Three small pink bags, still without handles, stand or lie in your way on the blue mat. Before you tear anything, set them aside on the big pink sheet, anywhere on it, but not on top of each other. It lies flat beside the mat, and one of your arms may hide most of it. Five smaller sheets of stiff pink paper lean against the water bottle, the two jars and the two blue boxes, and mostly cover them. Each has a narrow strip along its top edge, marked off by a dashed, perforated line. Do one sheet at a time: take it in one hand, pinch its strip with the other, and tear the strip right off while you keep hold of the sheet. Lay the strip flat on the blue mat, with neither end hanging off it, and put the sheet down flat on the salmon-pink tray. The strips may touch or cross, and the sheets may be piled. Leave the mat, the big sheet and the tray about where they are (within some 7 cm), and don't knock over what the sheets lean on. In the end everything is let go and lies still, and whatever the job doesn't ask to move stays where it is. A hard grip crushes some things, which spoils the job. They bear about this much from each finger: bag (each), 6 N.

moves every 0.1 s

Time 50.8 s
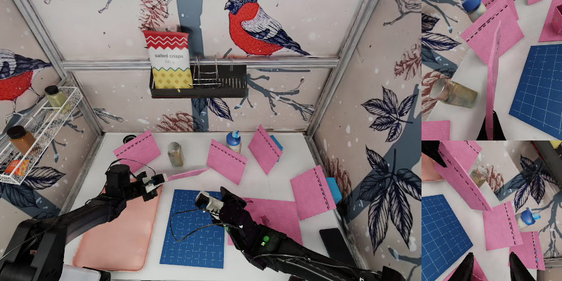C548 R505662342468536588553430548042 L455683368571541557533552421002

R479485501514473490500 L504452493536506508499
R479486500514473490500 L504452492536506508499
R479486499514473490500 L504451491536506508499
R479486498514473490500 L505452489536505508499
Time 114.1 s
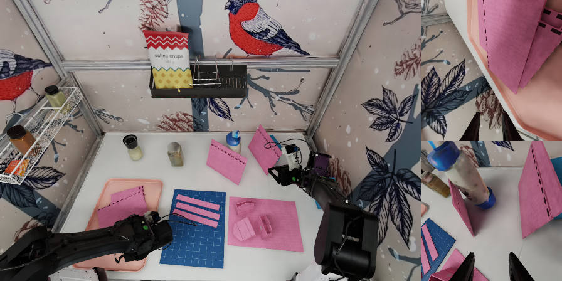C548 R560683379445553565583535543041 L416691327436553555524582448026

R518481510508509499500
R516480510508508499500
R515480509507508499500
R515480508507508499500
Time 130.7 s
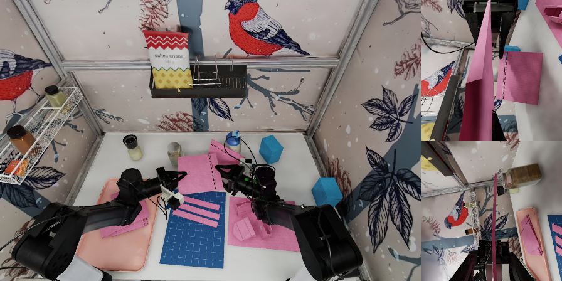C548 R503667367416507554498599484041 L476668365588507546500599485002

R500503501
R500503501
R500503501
R500502501
hold
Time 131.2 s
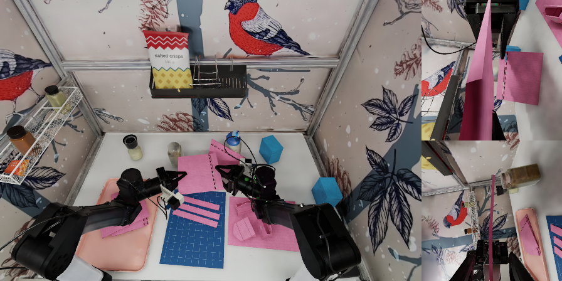C548 R503668368415507553499599485041 L476668365588507546500599485002

hold
hold
hold
hold
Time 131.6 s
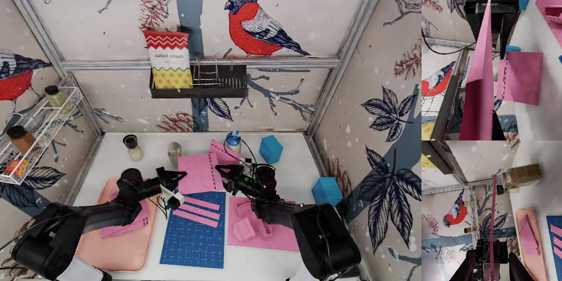C548 R503668368415507552499599486041 L476668365588507546500599485002

R501501500499500500460
R501500500499500500460
R500501500499500500481
hold
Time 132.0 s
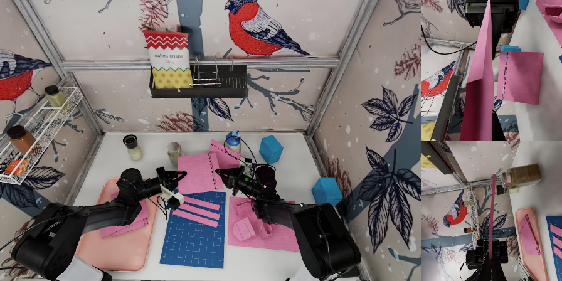C548 R503668368415507552499599486002 L476667365588507546500599486002

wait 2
R502501500499497500498 L499501500
R504501500499494501498 L498501500
R507500500500491501498 L496501499
R509501499500490501498 L495501498
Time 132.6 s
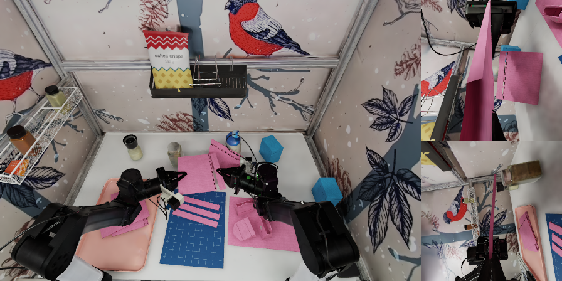C548 R504668368412507547499599485002 L476668364588507546500599485002

R510501499500492501498 L492500498
R511501499500494500498 L489499499
R511501501 L489498500
R512501503 L488499501
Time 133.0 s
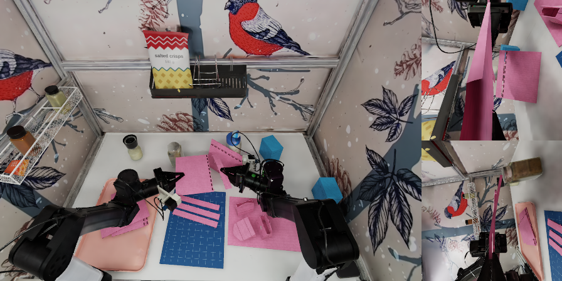C548 R508667369410505543499599486002 L474668364589507546500599485002

R508503500 L490499500
R507504498 L490500499
R507504498 L489500499
R505505498 L492500499
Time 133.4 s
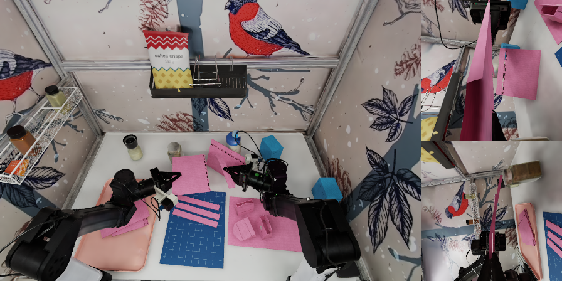C548 R511667369410505543499599487002 L471667364588507546500599485002

R502505498 L495500500
R500504497 L498501500
R500505498
R500505498 L498501500
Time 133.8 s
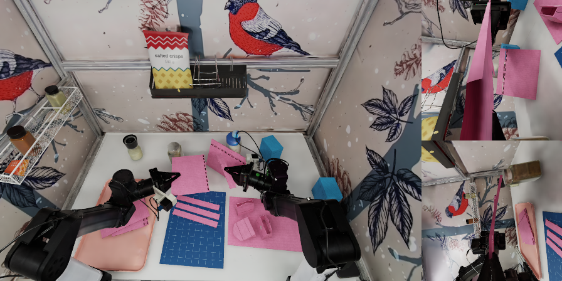C548 R511667369409505542499599487002 L470667363589507546500599485002

R500505498 L498501501
R500504499 L498501501
R500504499
R500503499
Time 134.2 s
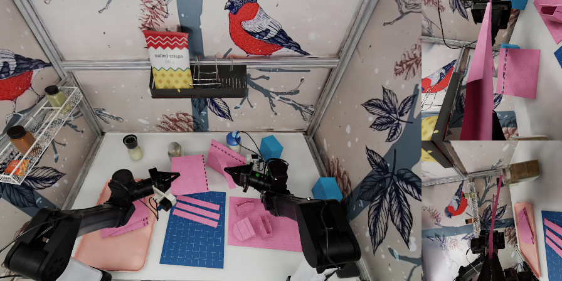C548 R511667369409506542500599486002 L470667364589507546500599485002

R500502499
hold
hold
R493508491504495496498 L495502498498493502499
R485514482508490491498 L490503497497485503499
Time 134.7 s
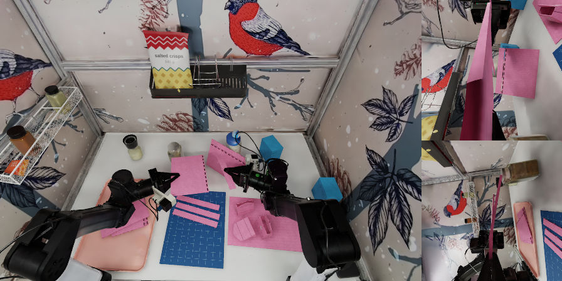C548 R511668368409507541502599488002 L469668363588508548500599484002

R478520474511485488498 L485503495496478504499
R474523469512482486498 L483503498496474505499
R474522467513481486498 L481506500495472505499
R475520468515481486498 L478510502494471506499
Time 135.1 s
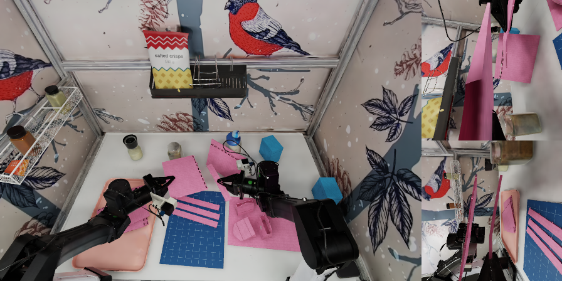C548 R504677360405517526517599498002 L465667360575512565499598483002

R475517469516481486498 L476513502493470506499
R475515469518480487498 L474513501493469506499
R475515468517480488498 L472513499493469505499
R477516467517480488498 L470514498493468504499
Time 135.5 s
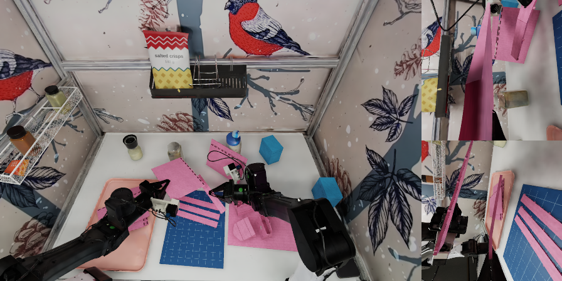C548 R496683351404527511528594516002 L460669358556519581498598478002

R477518468516479489498 L467514497493467504499
R478521469516479489498 L466514496494467504499
R481523472516480489498 L463514494495467503499
R484526473515480489498 L460515492495466503499
